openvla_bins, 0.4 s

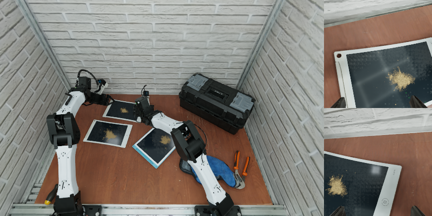R -122 -2 1047, -27 -24 93, 96 5 29, 70. L -335 -45 1077, 47 12 88, 87 13 -48, 71. Camera 891, 1 -64 -77

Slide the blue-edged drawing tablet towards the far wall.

164 170 100 116 147 149 167 172 160 108 127 144 145 168
